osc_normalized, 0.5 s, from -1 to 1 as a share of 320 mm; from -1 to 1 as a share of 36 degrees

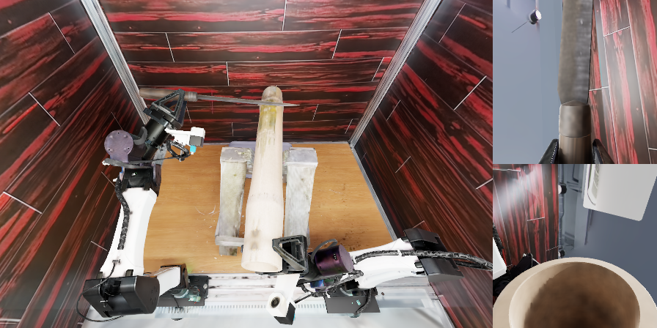R 5 32 459, 5 69 73, -8 -72 69, 76. L 345 223 584, 69 -56 45, 58 6 -81, 25. Camera -118 58 878, 63 0 -78, -1 -100 -1

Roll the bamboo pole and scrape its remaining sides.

[-0.001, -0.003, 0.004, 0.006, -0.010, 0.004, 0.21, -0.243, 0.025, -0.131, 0.000, -0.018, -0.002, 1.00]
